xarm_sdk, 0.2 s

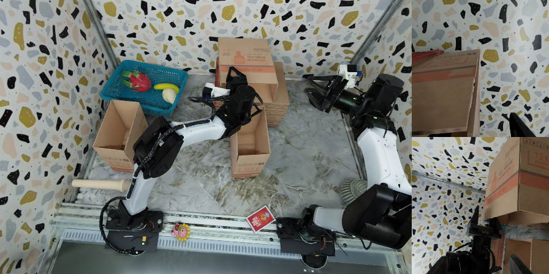R 363 -254 351, 61 78 -9, 18 -26 -95, 59. L 465 -19 283, 98 18 0, 0 -1 100, 53. Camera -146 49 859, 52 2 -86, 5 -100 1
right.set_servo_cartesian([362.6, -254.2, 351.5, -95.7, -17.4, -36.4])
right.set_gripper_position(545)
left.set_servo_cartesian([464.8, -18.6, 282.9, 89.8, -0.8, 100.2])
left.set_gripper_position(486)

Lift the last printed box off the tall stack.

right.set_servo_cartesian([361.0, -256.5, 359.2, -94.7, -15.6, -35.6])
right.set_gripper_position(546)
left.set_servo_cartesian([487.1, -21.9, 277.0, 90.4, -1.6, 99.2])
left.set_gripper_position(232)
